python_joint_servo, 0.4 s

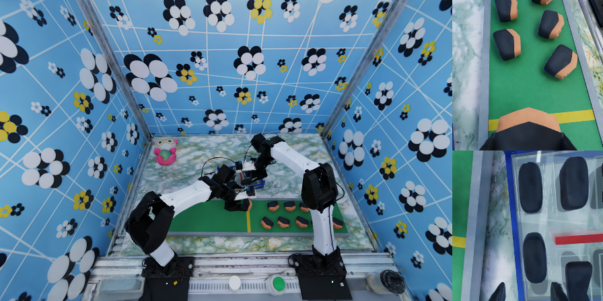R joints 27 123 106 -69 -22 -68, 363 -57 100, -10 36 -93, 99 10 -7, 38. L joints -40 94 58 -25 37 46, 221 -14 110, -10 -70 -70, -99 11 3, 52. Camera -112 64 893, 63 0 -77, -1 -100 -1
right.servo_j([0.469, 2.154, 1.854, -1.203, -0.376, -1.191])
right.gripper.move(0.038)
left.servo_j([-0.692, 1.634, 1.019, -0.434, 0.643, 0.795])
left.gripper.move(0.052)

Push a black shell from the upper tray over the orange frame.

right.servo_j([0.500, 2.159, 1.859, -1.171, -0.329, -1.256])
left.servo_j([-0.695, 1.608, 1.055, -0.463, 0.639, 0.794])
left.gripper.move(0.038)
